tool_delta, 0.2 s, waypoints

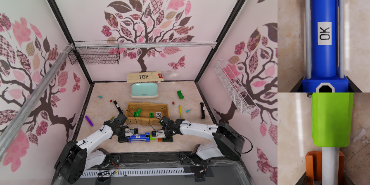R 173 872 271, -24 97 -2, -3 1 100, 45. L -83 843 270, 42 91 1, 3 0 -100, 54. Camera 888, -1 77 64, 100 1 0

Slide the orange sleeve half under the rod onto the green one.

R513506493497501501489 L500500500500500500488
